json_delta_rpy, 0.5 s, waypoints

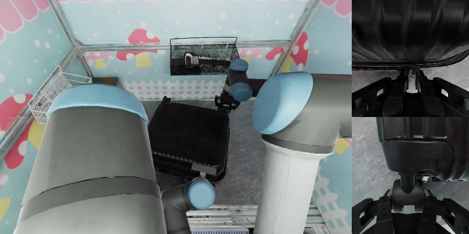R 697 -234 171, -3 1 -100, 31 95 1, 42. L 317 -58 115, 40 -11 -91, -27 -96 -1, 10. Camera 82 46 880, 63 -1 -78, -2 -100 -1

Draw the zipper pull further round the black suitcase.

{"right": {"position": {"x": 0.1, "y": 0.9, "z": 2.9}, "rotation": {"roll": 0.0, "pitch": 0.4, "yaw": 0.0}, "grip": 0.72}, "left": {"position": {"x": -4.5, "y": -0.3, "z": 11.5}, "rotation": {"roll": 0.0, "pitch": 0.4, "yaw": -0.1}, "grip": 0.26}}
